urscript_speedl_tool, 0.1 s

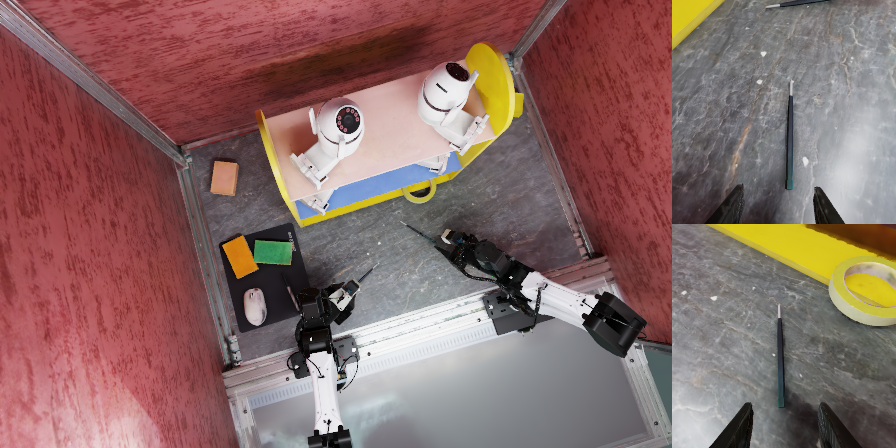R 316 1269 137, -65 60 46, 56 -2 83, 41. L 26 1260 -10, 50 70 51, 71 0 -70, 41. Camera 1328, 0 99 15, 100 0 0

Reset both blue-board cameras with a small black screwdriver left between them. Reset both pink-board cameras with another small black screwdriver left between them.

speedl(in_tool([0.000, 0.000, 0.000, 0.00, 0.00, 0.00]), a=5) # right
rq_move(142) # right
speedl(in_tool([0.000, 0.000, 0.000, 0.00, 0.00, 0.00]), a=5) # left
rq_move(144) # left
